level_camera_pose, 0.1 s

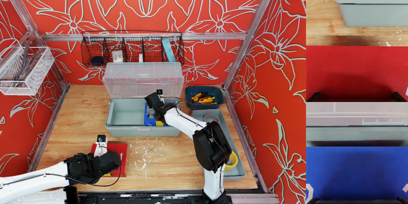R 30 750 570, 4 74 67, 100 -3 -3, 80. L -218 749 308, -1 75 67, 100 0 1, 80. Camera 877, -1 76 64, 100 1 0
R508688392504574567600497497080 L445687327499575567600500501080

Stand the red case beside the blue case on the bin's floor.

R509693393500573568600500500067 L445687327499575567600500501067
